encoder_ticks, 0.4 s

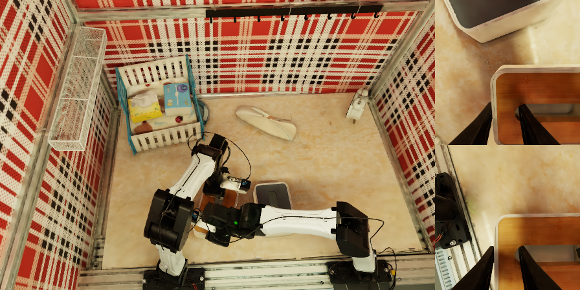R joints 76 117 93 -38 2 1, 134 181 91, 15 45 -88, 96 -29 1, 38. L joints -24 100 74 -63 14 84, 271 138 88, -9 -24 -97, -96 30 1, 38. Camera -144 172 1107, 51 -2 -86, -5 -100 0
2910,3380,3102,1618,2073,2057,38,1777,3182,2889,1326,2210,3001,38

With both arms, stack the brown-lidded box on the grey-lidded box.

2895,3310,3106,1551,2055,2027,31,1746,3182,2993,1237,2211,2947,32
